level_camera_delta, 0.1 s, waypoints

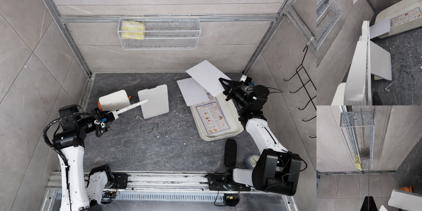R 292 616 516, -55 2 84, 0 100 -3, 0. L -193 620 343, 72 34 60, 36 56 -75, 14. Camera 932, -2 85 52, 100 2 0

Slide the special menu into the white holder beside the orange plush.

R500497501501500500499 L533544471460511467486
